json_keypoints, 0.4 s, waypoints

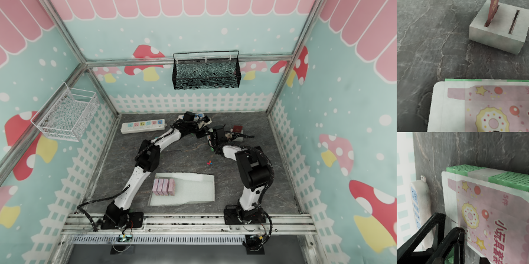R 445 -187 77, 77 13 -62, -61 -11 -78, 25. L 509 -159 50, 21 -84 -50, -97 -24 0, 34. Camera -152 -93 922, 60 0 -80, -3 -100 -2
{"right": {"points": [352.3, -202.9, 151.5, 458.6, -184.8, 94.2, 430.8, -189.9, 58.8]}, "left": {"points": [483.7, -57.5, 109.6, 482.6, -165.1, 50.1, 534.9, -152.1, 50.1]}}

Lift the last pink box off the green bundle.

{"right": {"points": [354.7, -202.9, 155.0, 462.8, -184.0, 101.2, 435.5, -188.6, 64.4]}, "left": {"points": [483.4, -57.4, 99.7, 481.6, -164.4, 38.9, 534.1, -151.1, 38.1]}}
